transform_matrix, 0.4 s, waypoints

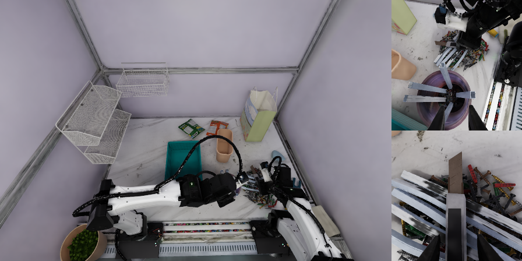R 200 -294 56, 54 10 -84, 18 -98 -1, 43. L 112 -93 233, 35 -63 -69, -92 -36 -14, 24. Camera -127 53 877, 65 -1 -76, -2 -100 0
right matrix: 0.824 0.175 0.540 0.200 0.142 -0.984 0.104 -0.294 0.549 -0.009 -0.836 0.056; gripper: 0.043
left matrix: 0.163 -0.922 0.351 0.112 -0.683 -0.362 -0.635 -0.093 0.712 -0.136 -0.689 0.233; gripper: 0.024

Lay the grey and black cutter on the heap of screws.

right matrix: 0.911 0.162 0.379 0.190 0.147 -0.987 0.070 -0.293 0.385 -0.008 -0.923 0.131; gripper: 0.044
left matrix: 0.165 -0.922 0.350 0.112 -0.694 -0.361 -0.624 -0.094 0.701 -0.140 -0.699 0.232; gripper: 0.025
